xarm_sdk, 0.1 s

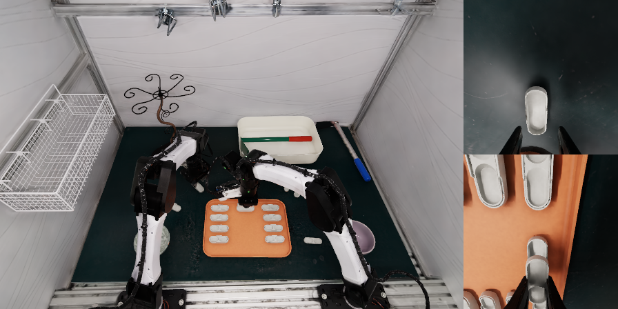R 311 2 49, 0 1 -100, 100 -3 0, 18. L 418 190 41, 1 -1 -100, 68 -73 1, 37. Camera -142 77 865, 65 -3 -76, -3 -100 1
right.set_servo_cartesian([310.9, 1.8, 48.9, -179.7, -0.3, 88.1])
right.set_gripper_position(162)
left.set_servo_cartesian([417.9, 190.2, 40.8, 179.5, -0.1, 42.7])
left.set_gripper_position(338)

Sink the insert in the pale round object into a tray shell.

right.set_servo_cartesian([309.8, 2.8, 41.4, -179.9, 0.6, 88.7])
right.set_gripper_position(114)
left.set_servo_cartesian([417.4, 193.0, 36.5, 180.0, 0.3, 43.9])
left.set_gripper_position(349)
